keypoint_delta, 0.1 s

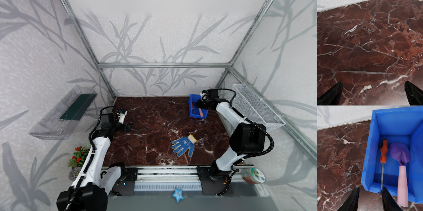R 341 621 521, -16 79 60, 98 21 -2, 36. L -242 621 345, 19 72 67, 96 -1 -27, 92. Camera 789, 0 77 64, 100 0 0

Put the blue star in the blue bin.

R459499428498507492511496507 L500500500505500499496500501
